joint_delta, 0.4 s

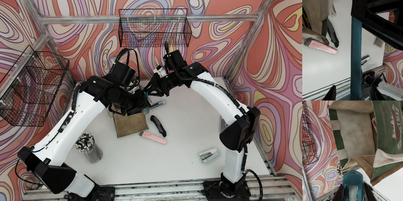R joints 33 112 119 -56 -36 50, 365 42 300, 13 78 -61, -2 -61 -79, 26. L joints -34 88 102 -71 18 -46, 268 56 307, 24 -54 -80, 4 -82 57, 47. Camera -110 46 827, 62 -3 -78, -5 -100 0

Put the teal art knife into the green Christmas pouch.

R500500500500500500489 L488504466560487482501
